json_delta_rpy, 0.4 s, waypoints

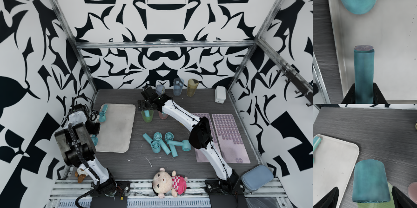R 460 132 145, 53 37 -76, 31 -92 -24, 78. L 308 449 61, 12 -1 -99, -6 -100 0, 22. Camera -119 66 887, 62 -1 -78, -1 -100 0

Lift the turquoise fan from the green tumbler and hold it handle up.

{"right": {"position": {"x": 14.9, "y": 5.3, "z": -19.9}, "rotation": {"roll": -0.8, "pitch": 0.3, "yaw": 0.2}}, "left": {"position": {"x": 3.0, "y": 0.2, "z": -27.4}, "rotation": {"roll": 0.1, "pitch": -1.1, "yaw": 0.0}, "grip": 0.12}}
